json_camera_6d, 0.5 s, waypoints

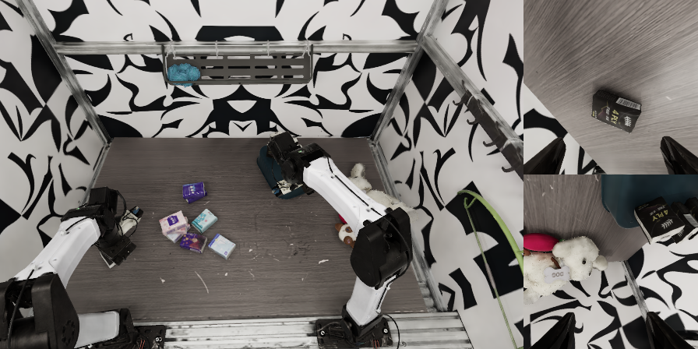R 161 -5 854, 45 1 89, -46 -85 24, 62. L -448 213 838, -32 47 82, 79 61 -4, 87. Camera 879, 2 -61 -79
{"right": {"position": [0.161, -0.005, 0.854], "rotation": [-0.765, 0.521, 0.379, -0.460, -0.854, 0.244], "gripper": 0.062}, "left": {"position": [-0.448, 0.213, 0.838], "rotation": [0.518, -0.638, 0.570, 0.792, 0.609, -0.038], "gripper": 0.087}}

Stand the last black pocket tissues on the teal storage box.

{"right": {"position": [0.174, 0.005, 0.846], "rotation": [-0.827, 0.388, 0.406, -0.345, -0.922, 0.178], "gripper": 0.062}, "left": {"position": [-0.463, 0.227, 0.850], "rotation": [0.680, -0.559, 0.474, 0.730, 0.575, -0.370], "gripper": 0.087}}
